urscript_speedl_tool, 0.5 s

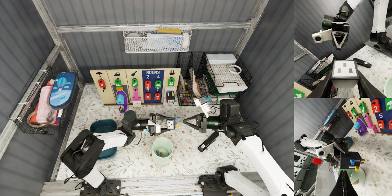R 168 612 335, -93 28 22, 36 69 63, 0. L 91 651 343, 100 -8 -2, 4 65 -76, 48. Camera 900, -1 79 61, 100 2 0

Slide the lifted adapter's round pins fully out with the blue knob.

speedl(in_tool([0.010, 0.005, 0.024, 0.01, 0.02, 0.00]), a=5) # right
rq_move(255) # right
speedl(in_tool([0.000, 0.000, 0.000, 0.00, 0.00, 0.00]), a=5) # left
rq_move(246) # left
